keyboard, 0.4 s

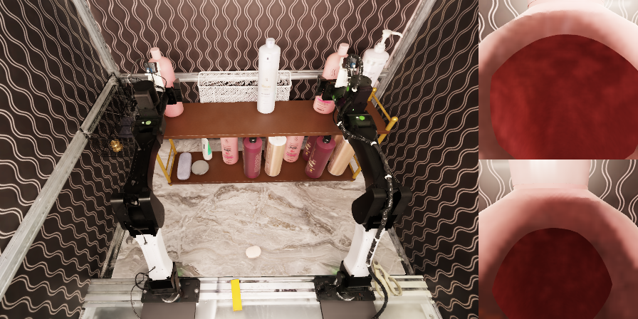R 331 438 728, -3 -2 100, 100 0 3, 92. L -279 440 717, -1 -1 100, 100 0 1, 91. Camera 907, -1 78 63, 100 2 0

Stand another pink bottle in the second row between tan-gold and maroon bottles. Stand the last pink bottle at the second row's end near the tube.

R> x54 L> d1 x52
